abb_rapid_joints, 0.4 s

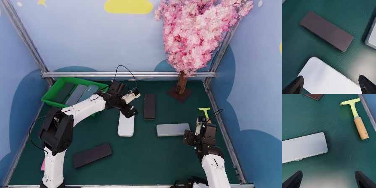R joints -11 49 26 -24 0 -2, 253 -357 101, 65 -14 -75, -20 -98 0, 92. L joints -32 119 95 -30 16 20, 422 -20 118, 32 -54 -78, -85 -53 2, 92. Camera -132 -54 891, 65 -2 -76, -1 -100 2
T_ROB_R: MoveAbsJ [-10.9,49.0,25.8,-24.1,-0.4,-1.5], vmax, fine, tool0;
T_ROB_R: g_MoveTo 91.8;
T_ROB_L: MoveAbsJ [-32.3,118.8,94.6,-29.6,16.5,19.9], vmax, fine, tool0;
T_ROB_L: g_MoveTo 91.8;

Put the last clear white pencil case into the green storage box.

T_ROB_L: MoveAbsJ [-37.9,122.2,98.8,-27.5,18.9,21.7], vmax, fine, tool0;
T_ROB_L: g_MoveTo 91.3;
